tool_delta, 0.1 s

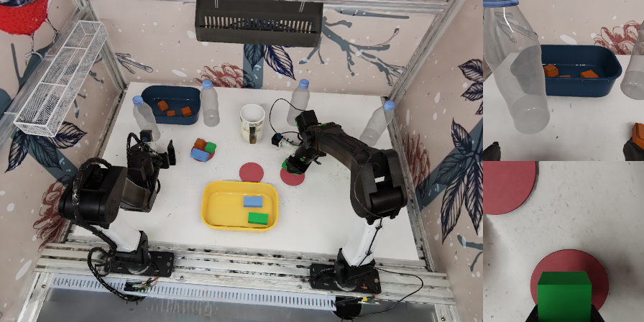R 185 885 529, -22 96 14, 56 1 83, 31. L -280 830 586, -2 22 98, 100 2 1, 91. Camera 946, 1 85 53, 100 -1 0

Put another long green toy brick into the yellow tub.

R525451453503499491469 L500500500500500500500
